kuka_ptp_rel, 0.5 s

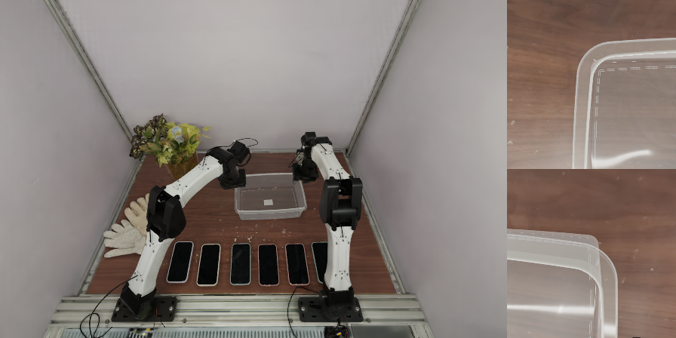R joints 3 128 117 -71 -6 1, 467 -259 105, 12 12 -98, 5 -99 -12, 39. L joints -36 135 130 -69 -3 -39, 435 15 116, 26 -10 -96, 5 -99 12, 45. Camera -132 -70 871, 66 1 -75, 0 -100 -2

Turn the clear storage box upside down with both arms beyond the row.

R: PTP_REL {A1 0.12, A2 -0.22, A3 -1.20, A4 1.74, A5 0.31, A6 0.28}
R: GRIP(40.3)
L: PTP_REL {A1 -0.01, A2 0.58, A3 -1.27, A4 0.67, A5 -0.23, A6 -0.38}
L: GRIP(44.3)
